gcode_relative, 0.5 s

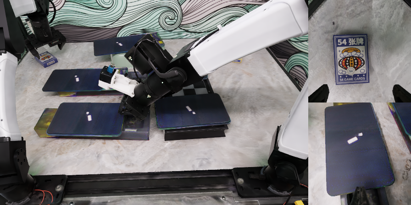R 183 72 87, 17 66 -73, 97 -25 0, 0. L 560 406 59, 33 24 -91, 66 -75 4, 90. Camera -218 -13 508, 71 -1 -70, -3 -100 -2

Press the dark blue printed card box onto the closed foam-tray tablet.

T2 G91 G1 X10.6 Y4.2 Z-6.1 A0.3 B-0.2 C0.0 S90.4
